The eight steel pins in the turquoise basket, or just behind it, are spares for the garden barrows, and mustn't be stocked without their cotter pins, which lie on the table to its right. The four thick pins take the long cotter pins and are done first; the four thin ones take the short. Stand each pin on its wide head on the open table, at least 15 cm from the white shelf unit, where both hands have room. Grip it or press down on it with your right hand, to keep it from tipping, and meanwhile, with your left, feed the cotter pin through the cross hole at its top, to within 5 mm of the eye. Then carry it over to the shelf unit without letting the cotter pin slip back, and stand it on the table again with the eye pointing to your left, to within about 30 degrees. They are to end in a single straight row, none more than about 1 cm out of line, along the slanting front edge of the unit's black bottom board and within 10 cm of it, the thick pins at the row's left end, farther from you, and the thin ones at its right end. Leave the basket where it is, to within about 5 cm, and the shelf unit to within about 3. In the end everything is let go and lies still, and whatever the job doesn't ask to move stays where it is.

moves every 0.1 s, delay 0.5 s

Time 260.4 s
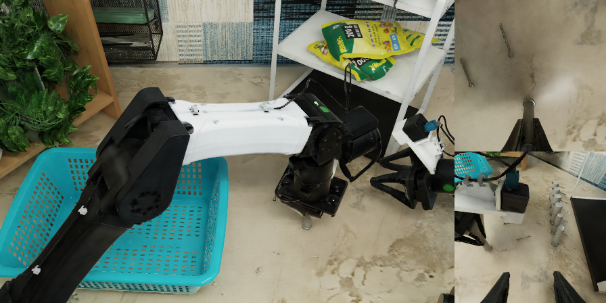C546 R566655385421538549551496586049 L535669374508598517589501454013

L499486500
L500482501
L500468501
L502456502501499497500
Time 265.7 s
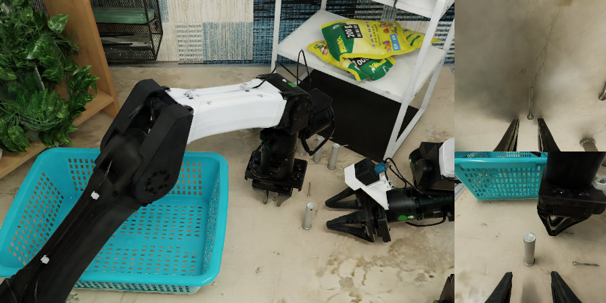C546 R544670374406531514513496599044 L520678387497600500596503473023

L500505500
L500505500
L500505500
L500505500
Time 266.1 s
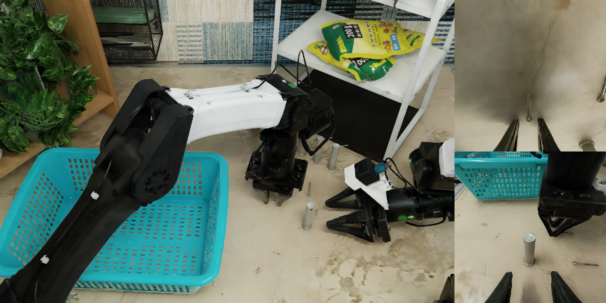C546 R544670374406531514513496599044 L521678388498600501596502474023

L500505500
L500505500
L500505500
L500504500
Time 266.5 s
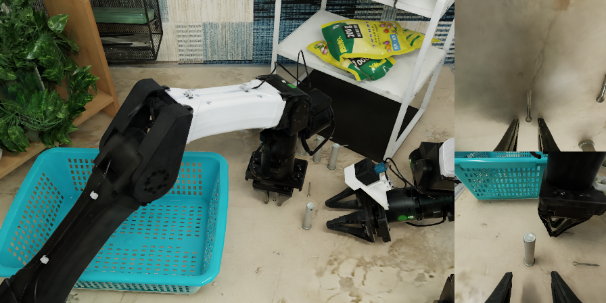C546 R544670374406531514513496599044 L521678388498600501596502474023

R498502501 L500504500500501501478
R496503501500499500500 L500503500500501501478
R491507501501496500500 L499503500500501501493
R485509501502494499500 L499502500
R481510502503493499500 L499502500
R479508505504492500500 L499502500
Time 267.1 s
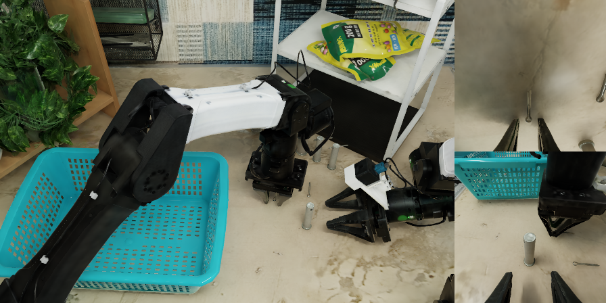C546 R544670374406531514513496599044 L521678388499600501596502474016

R480506507505493500486 L499498500
R482505508505493500486 L499495500
R487502508505495500492 L499487500
R491501508504497500500 L499480500
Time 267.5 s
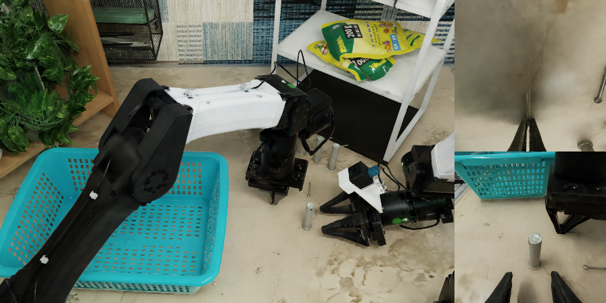C546 R540673372405532508508500600044 L521678388499600502596501474005

R495500506504498500500 L499477500
R497500505504499500500 L498477499
R497499505504499500500 L496484497
R498499505504499500500 L495488497
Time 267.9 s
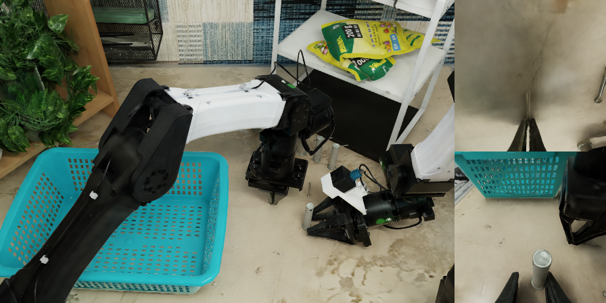C546 R535675372405532501501499600030 L521678388499600502596501474005

R498499505503499500500 L499486492499498498496
R498499505503499500500 L504482487499496493496
R498499504503499500470 L513470474500491482496
R499500502502499500470 L526455465502486470496
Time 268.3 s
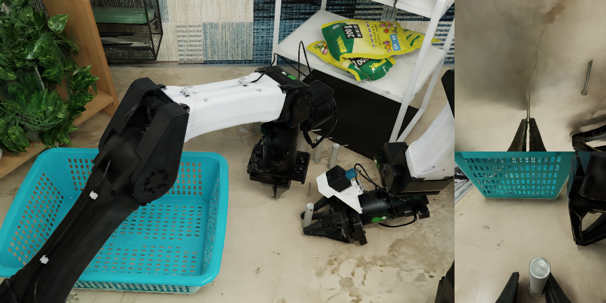C546 R533675373405532500499499600030 L522674389500600502596501474005

R499500501502500500488 L540442459505482460496
R500500501501500500488 L553436459507479452496
R500500500501500500488 L558452461506477449496
L557469463504476448496
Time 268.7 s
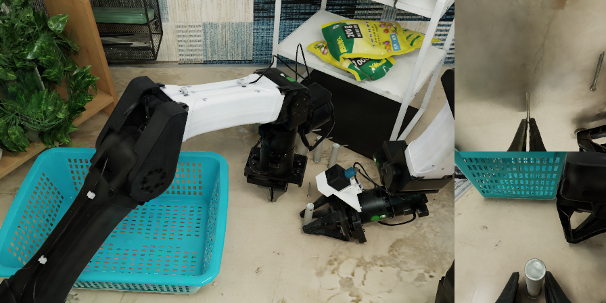C546 R533675374405532500499497600013 L519675385500600499597500476005

R500501499 L552489473503478453496
R500502499 L550495484503480456496
R500503499 L544487502504485464496
R500503499 L537477514505489471496
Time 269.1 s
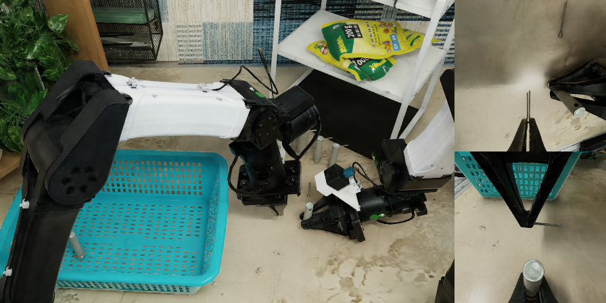C546 R533675374405532500499496600013 L523663370529596503595471490005

R500503498 L531472520505492479496
R501503498 L521480517504495487496
R501503498 L512490511502497493496
R501503498 L508495507501498496496
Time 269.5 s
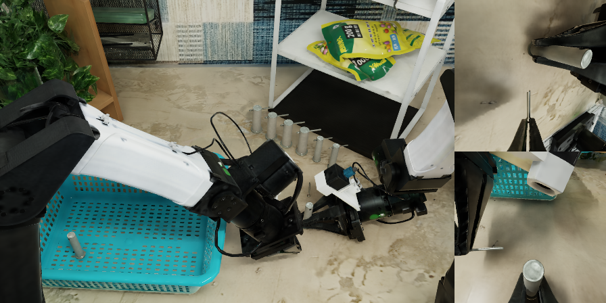C546 R533675375405532500499495600013 L529670355560579511579439509005

R501503498 L506496506501499497496
R501503498 L506496505501499497496
R501503498 L506496505
R501503498 L505497504
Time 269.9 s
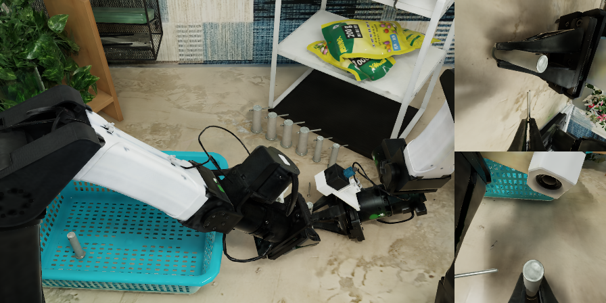C546 R533675375405531500499494600013 L536664359571569516568427511005

R501503498 L504496503
R501503498 L504496503
R501503498 L503496502
R501503498 L503496502
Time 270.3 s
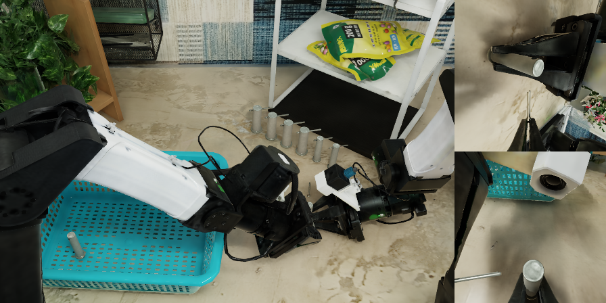C546 R533675375405531500499495600013 L536664359571568517567427511005

R501503498 L502497501
R501503498 L502498501
R501503498
R501503499
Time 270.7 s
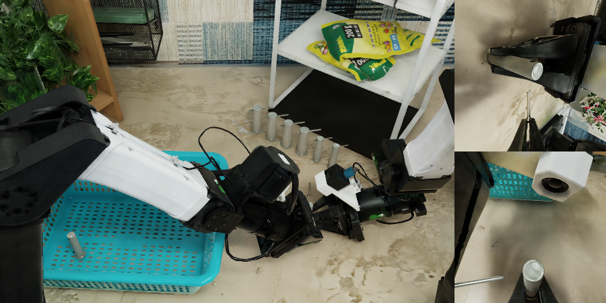C546 R533675375405531500499495600013 L537664360572567517566426511005

R501503499
R501503499 L498501502498498500496
R501503499 L497501505497495500496
R501503499 L497500505497496500496
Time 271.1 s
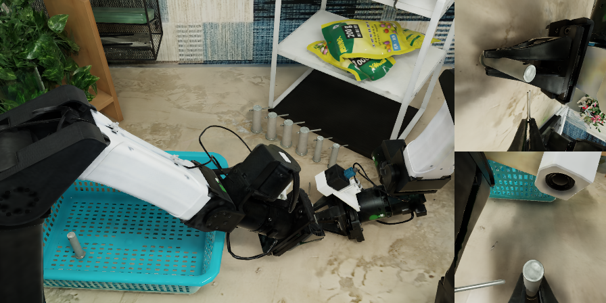C546 R532675374405530500498495600013 L537663360573566518565425511005

R501503499 L497500505496495499496
R501503499 L497501504495494499496
R501503499 L497501503499499501496
R501503499 L497501502505504502496
R501503499 L498501502510508504496
R501502499 L498502501513511505496
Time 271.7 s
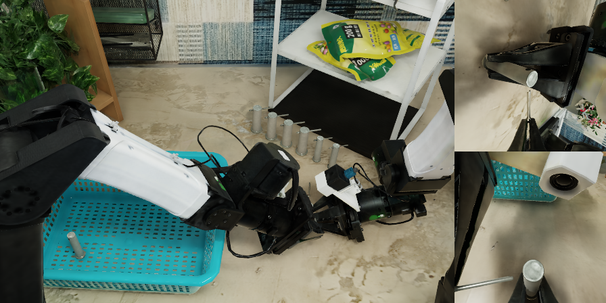C546 R532675374405530500498495600013 L537663362573566519565425515005

R501503499 L498502500506505503496
R501503499 L498501501499499500496
R501502499 L499500501493493498496
R501502499 L499500501488489497496
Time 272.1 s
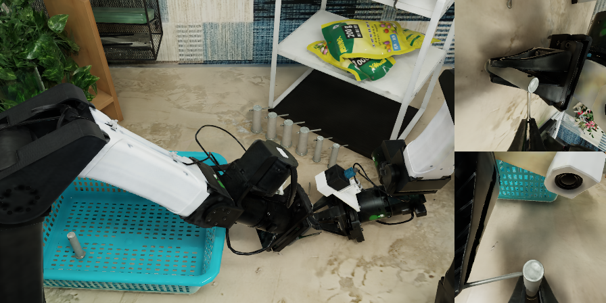C546 R532675374405530500498495600013 L537662363572566520564425516005

R501502499 L499500501495495499496
R501502499 L498501500503502501496
R501502499 L497502500509508504496
R501502499 L497502500513511505496
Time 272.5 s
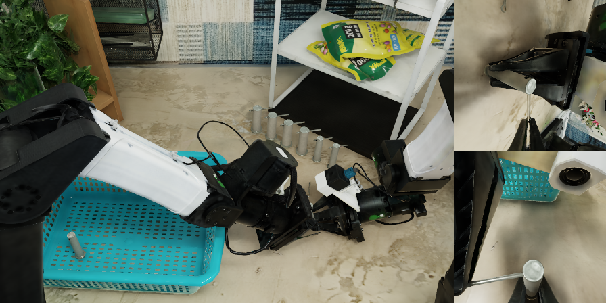C546 R532675374405530500498495600013 L536663363572567520566426512005

R501502499 L497502501506505503496
R501502499 L497501501499499500496
R501502499 L498500501497497499496
R501502499 L498500500498497499496
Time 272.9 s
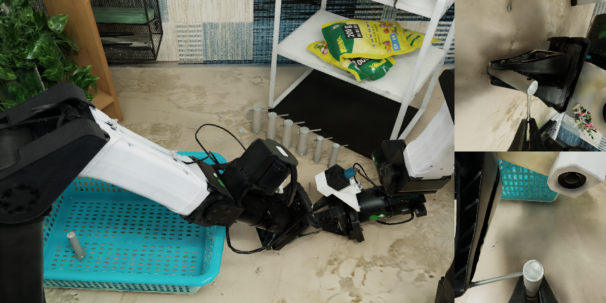C546 R532675374405530500498495600013 L536662363572566520564425516005

R501502499
R501502499
R501502499 L498501499
R501502499 L498501499
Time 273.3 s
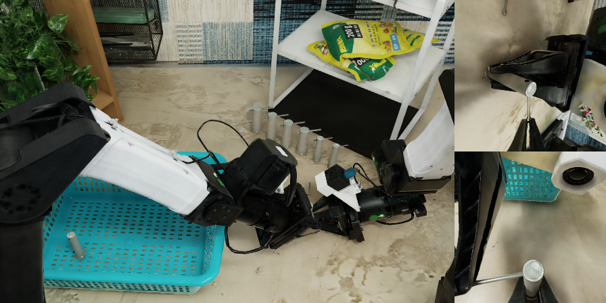C546 R532675374405530500498495600013 L536663364572567520566426510005

R501502499 L498501499
R501502499 L498501499
R501502499 L498501499
R501502499 L498501499
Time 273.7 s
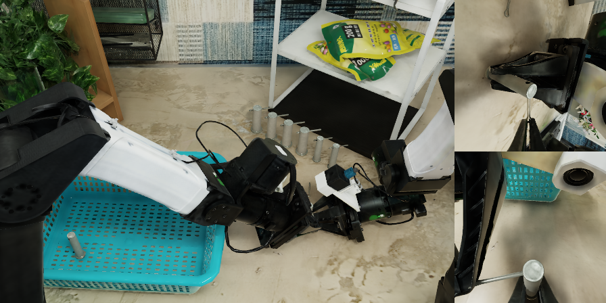C546 R532675374405530500498495600013 L536663364572566521565425513005

R501502499 L498501499
R501502499 L498501499
R501502499 L498501499
R501502499 L498501499
R501502499 L498501499
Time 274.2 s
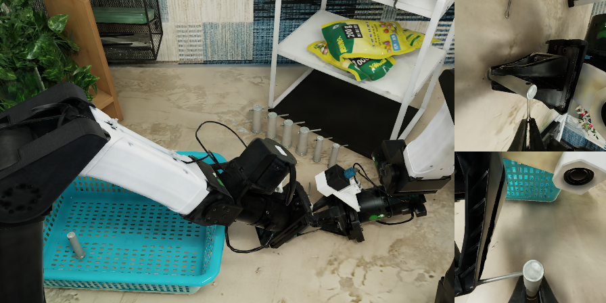C546 R532675374405530500498495600013 L536663364572566521565425513005

R501502499 L498501499
R501502499 L498501499
R501502499 L498501499
R501502499 L498501499
R501502499 L498501499
R501502499 L498501499
R501502499 L498501499
R501502499 L498501499
R501502499 L498501499
R501502499
R501502499 L498501501500501501496
R501502499 L497501503
R501502499 L497501507
R501502500 L496501510
R501502500 L496501513
R501502500 L496501513
R502502500 L496501514
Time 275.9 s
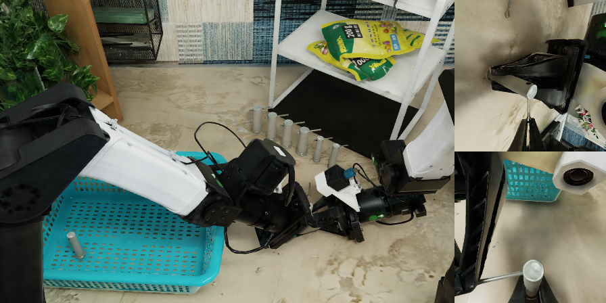C546 R532675374405530500498495600013 L536663364572566521565425512005

R502502501 L497501516
R502502500 L497501518
R501502500 L496501519
R502502500 L498502517
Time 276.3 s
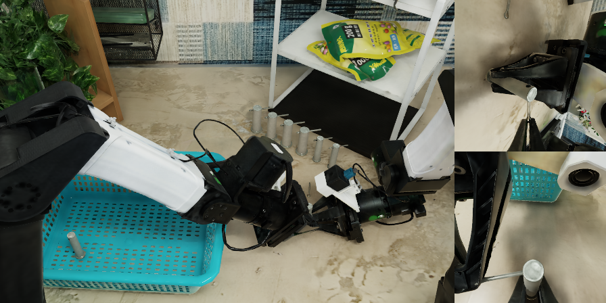C546 R532675374405530500498495600013 L535663365573566519565425511005

R502502501 L499502515
R503502501 L500502514
R503502501 L500502514502498501496
R503502501 L500502514502498501496
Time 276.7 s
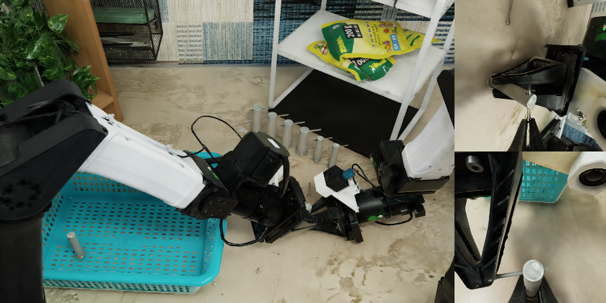C546 R532675374405530499497495600013 L534662366573566518565425511005

R503502501 L500502514502498501496
R503502501 L500502514502498501496
R503502501 L500502514502497501496
R503502501 L500502514502497501496
R503502501 L499502517502497501496
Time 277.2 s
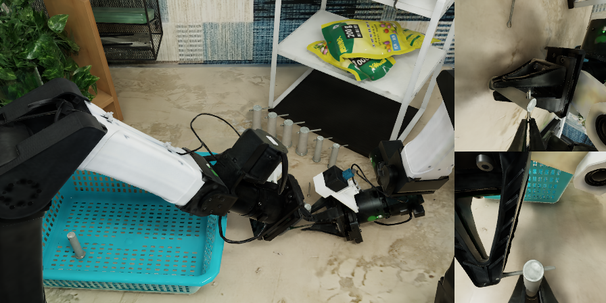C546 R532675374405530499497495600013 L534662367573566518565425511005

R503502501 L498502520502497501496
R503502501 L498502519502497501496
R503502501 L498502518
R503502501 L498502517
R503502502 L498502517
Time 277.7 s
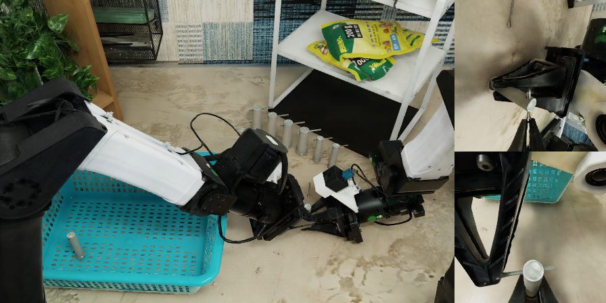C546 R531675374405530499497495600013 L534662367573566518565425511005

R503502502 L498502517
R503502501 L498502517502497500496
R503502501 L499502517502497500496
R503502501 L499502517502497501496
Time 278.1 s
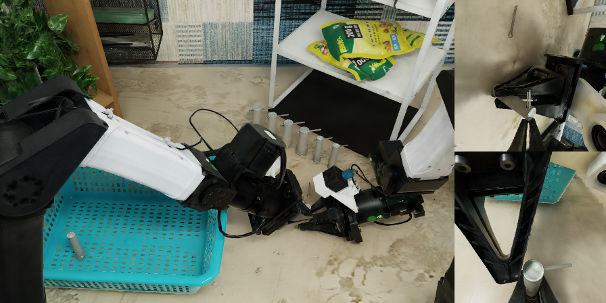C546 R531675374405530499497495600013 L533662370573566518566425511005

R503502502 L499502517502496501496
R503502502 L499502517503496501496
R503502501 L499502516503496500496
R503502501 L498502515503496500496
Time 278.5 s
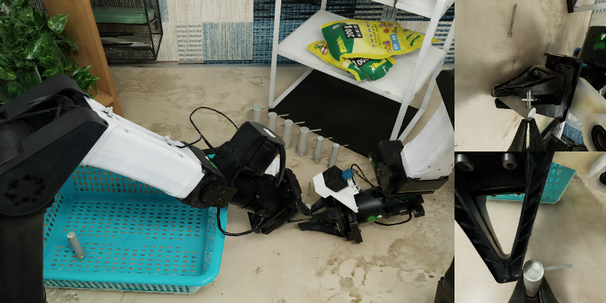C546 R531675374405530499497495600013 L533662370573566516566425511005

R503502500 L498502514503496500496
R502502500 L498502514503495500496
R502502500 L498502514503495500496
R503500500 L499502512503495500524
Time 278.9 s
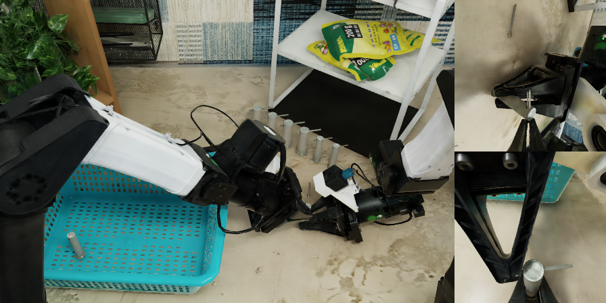C546 R532675374405530499498496600013 L534662370573567515566426511005

R503498500 L499502511503495500524
R502497500 L501502507503496500518
R502496500 L508499493
R502496500 L514498483500504497500
R502496501 L515497481499505496500
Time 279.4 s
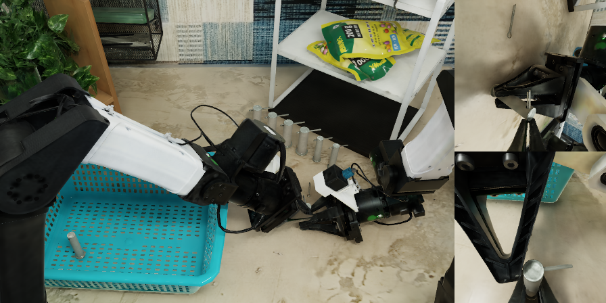C546 R532675374405530499498496600013 L533662370573567515566426511010

R502496501 L511494479499505496500
R502496501 L508492478498505496500
R502496501 L503486471498505496500
R502496501 L498481464498505497500
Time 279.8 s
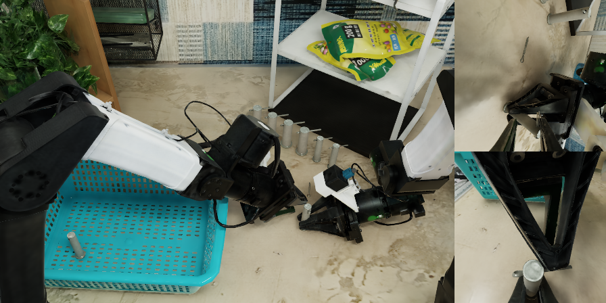C546 R532675374405530499498496600013 L530664377568569525568428513028

R502490502 L485470461497505501512
R501484502 L475461463497505504512
R502475505501503501490 L460453470497504509507
R502466509502506504490 L447454472496504514500
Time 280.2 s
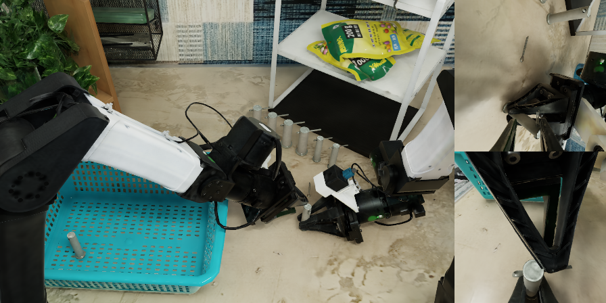C546 R532675373405530499498496600013 L530663376568569525568428514028

R506465518503516506490 L437464474495504519500
R509468524503525507490 L434469476494504521500
R512474533504532507490 L430485474493504521500
R513473544506536507490 L427500472493505522500
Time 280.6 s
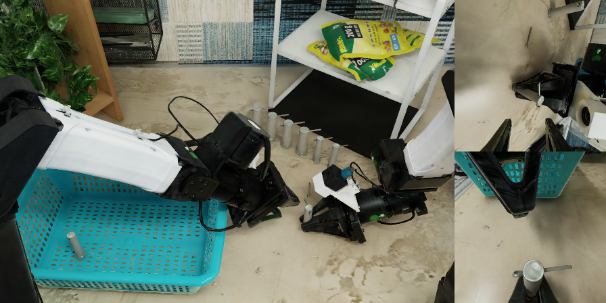C546 R533675373407537499498498600013 L521653370565571525571431514040

R515469553510538507490 L423513471493505522500
R516465555512539507490 L423520471493506522500
R517462555514540507490 L423525471492506522500
R518460555515540506490 L425524473493506521500
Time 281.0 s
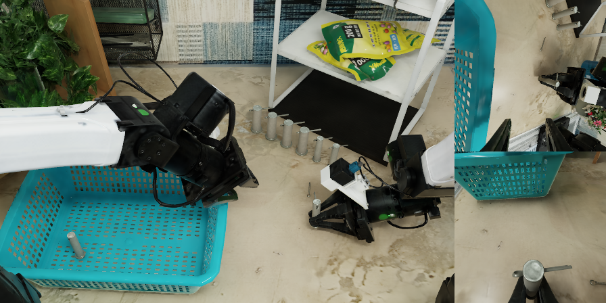C546 R537671372409539514515501599013 L503642369552581526580443517040

R518458553515540505490 L427523475494506520500
R517457552516540505490 L428521476494507519500
R519457550516541505490 L431520478495507518500
R521459548516541505490 L434519480495508518500
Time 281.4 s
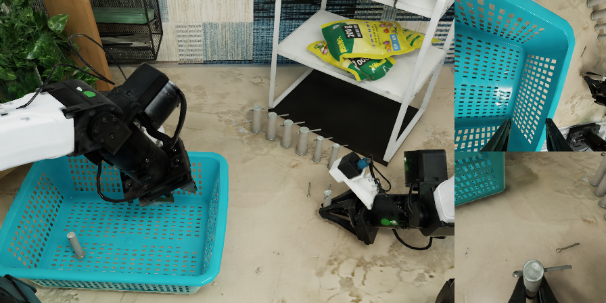C546 R544672379423544546553503585013 L477644366532592525591463521040

R522459546516541505490 L451516482496509514500
R522458546516540505490 L466512486497510510500
R516458542516533506490 L487507491498510505500
R511460537515526507490 L499504495499508501500
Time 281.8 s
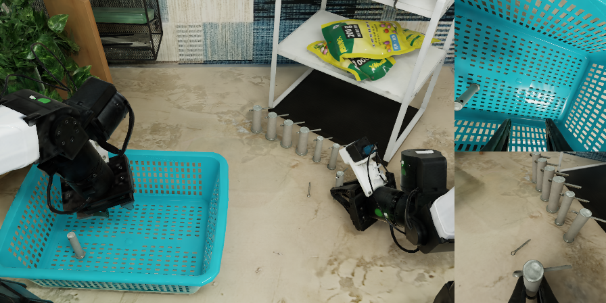C546 R552670389454546576585497553013 L448652363507597521596487526040

R505467526513516507490 L506502496499507499500
R498472519512508507490 L508502496499505497500
R492473516511502507490 L509502496499504497500
R488473515511499507490 L509502496499503497500
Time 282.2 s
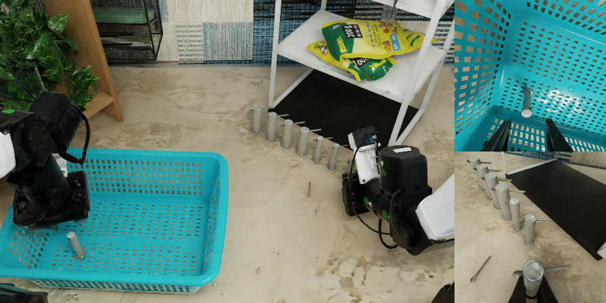C546 R559668397488544589598491517013 L431656360493598518597503525040

R486472516512497508490 L508502496499502497500
R485471516512497508490 L507502497499502497500
R485472515512496507490 L505501498500501497500
R487475513510496506490 L503500499
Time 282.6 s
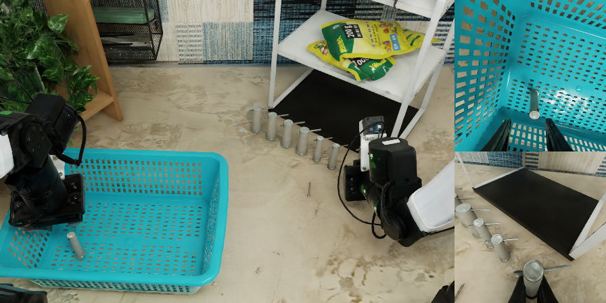C546 R563666399503542591599489502013 L431656360492598518598504522040

R491481509508497505490 L502500500
R495487505506499503490
R498494503504499502490
R499501502
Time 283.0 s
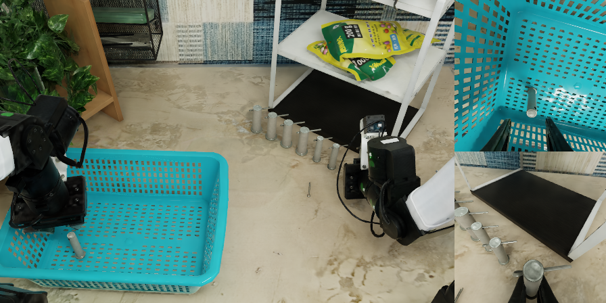C546 R563665400503541591600490501013 L432656360493598517598503520040

R501513502
R502521501
R503526501
R504525501
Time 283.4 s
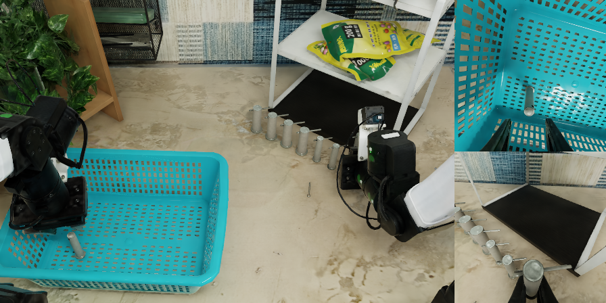C546 R560661403499534594600494503013 L433656359495598518598501520040

R504521501
R504518501
R504511501503501500490
R505508500
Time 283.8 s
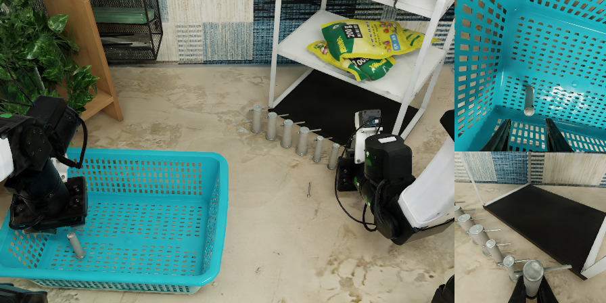C546 R559666404498534594600495504013 L433656359495598518598501520040

R505504500
R505503500
R505503499
R505503498
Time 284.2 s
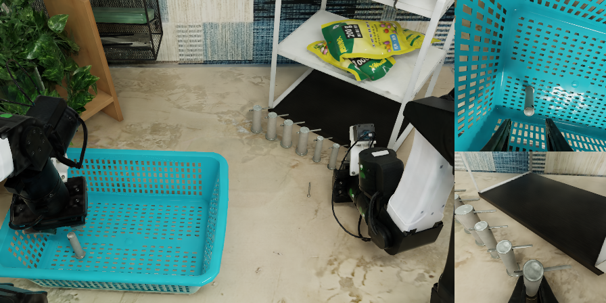C546 R559674404498535594600495504013 L433656359495598518598501520040

R505504498
R506505497
R506506497498502498490
R505505497498501498490
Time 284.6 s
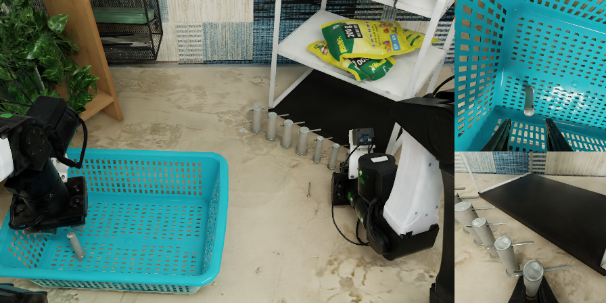C546 R558674405497532595600496504013 L433656359495598518598501520040

R504504497
R504504497
R503504497
R502503498
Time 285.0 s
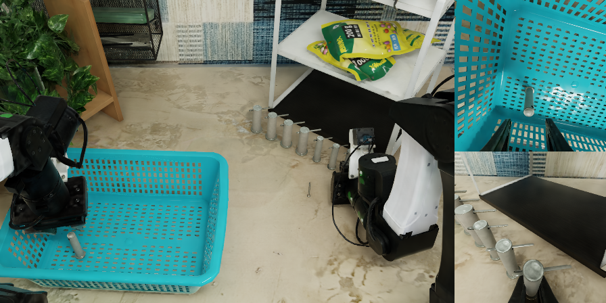C546 R558674405497531595600496504013 L433656359495598518598501520040

R501502499
R501502499
R500502499
hold
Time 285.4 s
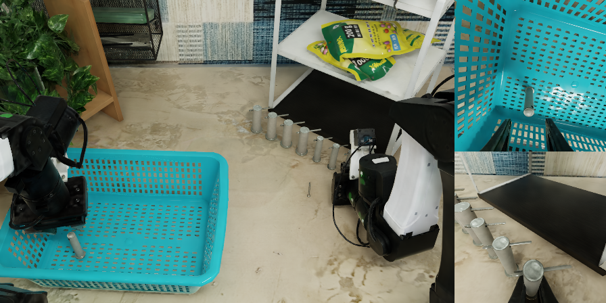C546 R559675405498532595600496504013 L433656359495598518598501520040

hold
hold
hold
R500501499499500500526 L500502499
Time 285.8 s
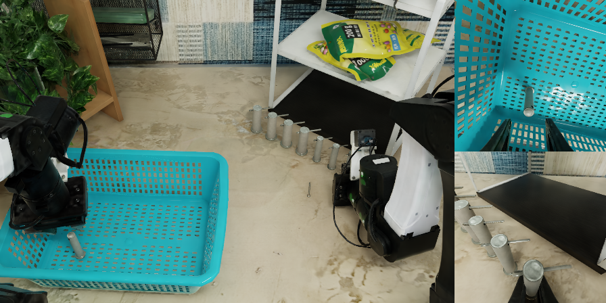C546 R559675405498532595600495504013 L433656359495598518598501520040

R500502499499500500526 L500505499
R500502499499500500520 L501512498
L501517498
R500501499 L501520499501500500494
R500500498 L501520502501500500495
R501496491 L501517505
R502491484 L501515506
R501481476499501501500 L501510506503499499500
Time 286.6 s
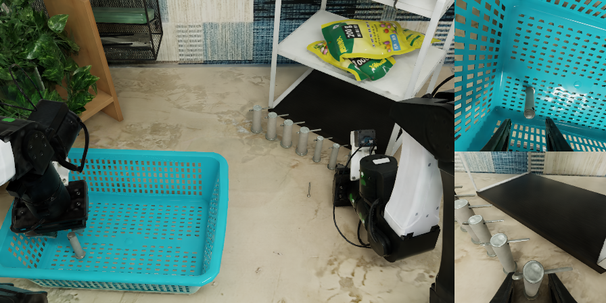C546 R559675404498532595600495504037 L433660358495598516598502519040

R498473473499502501500 L501507505503499499500
R485467478487504502484 L501503505
R477470483473507501484 L500501504
R465484488454511500491 L500500502
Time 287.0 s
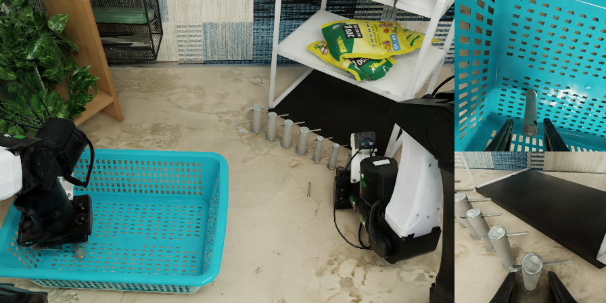C546 R560676401498535593600494504037 L433666357494599515598503518035

R458505484436514497500
R460536476423515495500
R462549470417517495500
R474554466426516495500
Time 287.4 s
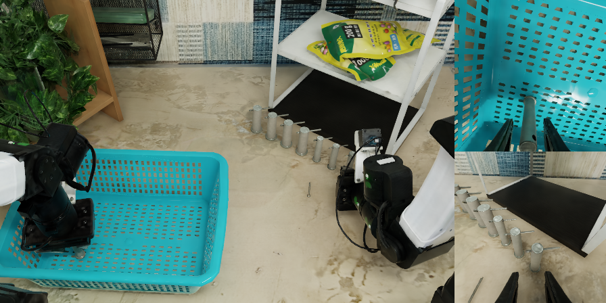C546 R555661397497535594600498504022 L433668358495598517598502518035

R487558461436514495500
R500549456453511495500 L500499500500499500465
R510534457471507496500 L501499501500500500465
R510514470484505498500 L500499501500500500486
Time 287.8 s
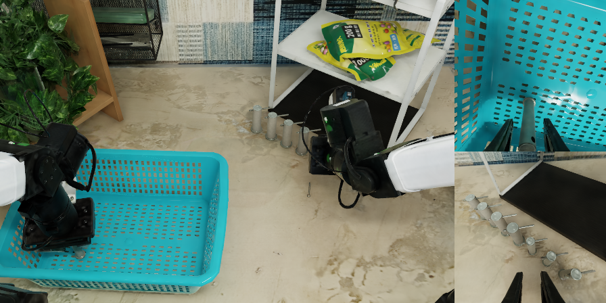C546 R542659402500566575600502498022 L433668358495598517598502518035

R504504485493503500500 L500499501500499500488
R503502490495502500500 L500499501500499500488
R503502492496502500500 L500498501500500500488
R503502493497502499500 L500492501
